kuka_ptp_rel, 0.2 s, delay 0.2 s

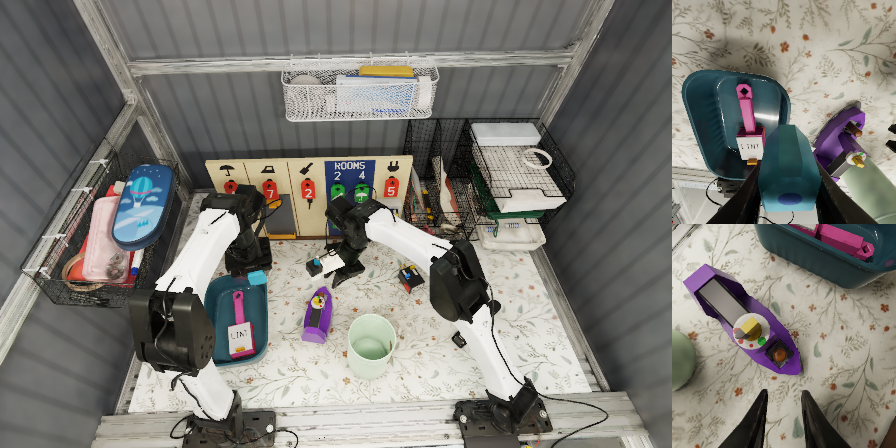R joints 39 137 122 -69 -29 -82, 328 66 91, -25 45 -86, 85 53 3, 31. L joints -10 100 91 -81 0 -22, 317 250 166, -1 -1 -100, 20 -98 1, 42. Camera -112 57 900, 61 -1 -79, -4 -100 -2

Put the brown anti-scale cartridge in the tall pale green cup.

R: PTP_REL {A1 -0.05, A2 0.30, A3 0.62, A4 -0.63, A5 0.11, A6 -0.09}
R: GRIP(30.1)
L: GRIP(0.0)
